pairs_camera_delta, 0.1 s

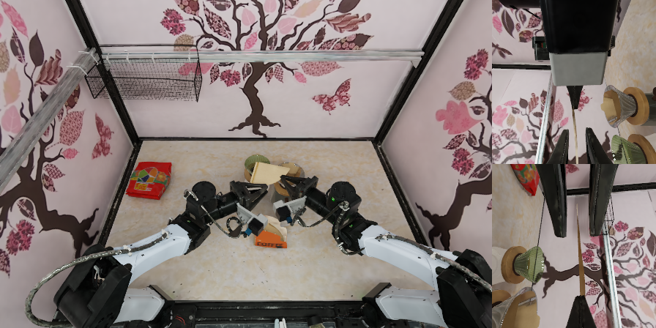R 116 45 775, -71 -51 49, -2 -68 -73, 0. L 47 75 749, 89 -32 31, -1 69 73, 15. Camera 885, 0 -65 -76

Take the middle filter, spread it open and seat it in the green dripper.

R: position x=+0 y=+0 z=+0 grip=-1 | L: position x=+1 y=+0 z=+0 rotation rx=+0.5 ry=+0.3 rz=+0.3 grip=-5
